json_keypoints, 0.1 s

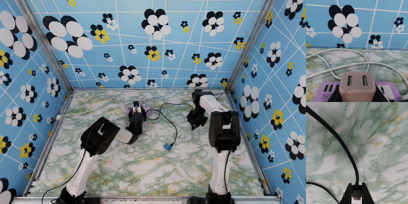R 400 -277 46, -6 3 -100, -57 -82 0, 14. L 524 60 69, 99 5 -15, 5 -100 1, 41. Camera -123 -45 893, 64 1 -77, 1 -100 -1
{"right": {"points": [407.2, -281.0, 166.0, 410.2, -263.0, 46.2, 390.8, -291.1, 46.3]}, "left": {"points": [405.6, 53.6, 87.7, 525.7, 29.4, 69.5, 522.3, 90.5, 69.0]}}

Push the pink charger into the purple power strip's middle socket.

{"right": {"points": [407.2, -281.2, 166.0, 406.3, -268.7, 46.3, 394.9, -285.2, 46.3]}, "left": {"points": [400.7, 57.2, 57.4, 516.3, 54.3, 23.7, 515.5, 74.3, 25.2]}}
